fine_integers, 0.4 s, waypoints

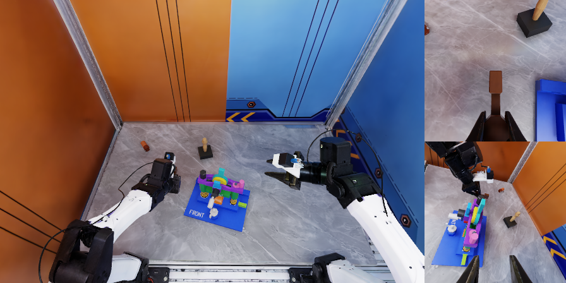R 253 -125 301, 41 82 -40, 89 -25 39, 32. L 338 223 98, 68 -7 -73, -13 -99 -3, 24. Camera -135 49 872, 66 1 -75, 1 -100 -1
25275,-12473,30144,-16810,-16569,-14669,3161,33838,22304,9785,28927,-2071,11439,2357

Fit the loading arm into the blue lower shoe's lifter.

23060,-9803,34734,-15374,-21017,-14447,3158,33032,15956,21888,26172,-7631,12283,0
